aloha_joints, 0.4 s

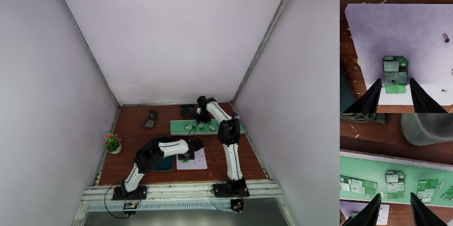R joints 12 136 124 -74 1 4, 462 -205 71, 2 0 -100, 14 -99 0, 55. L joints -62 123 89 -52 -8 -63, 211 -51 17, 13 2 -99, 1 -100 -2, 55. Camera -106 35 898, 64 1 -77, -2 -100 -3
[-1.083, 2.153, 1.555, -0.915, -0.145, -1.101, 0.64, 0.216, 2.372, 2.169, -1.287, 0.026, 0.071, 0.64]

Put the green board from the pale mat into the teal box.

[-1.083, 2.153, 1.555, -0.914, -0.145, -1.097, 0.56, 0.216, 2.372, 2.169, -1.287, 0.026, 0.071, 0.65]
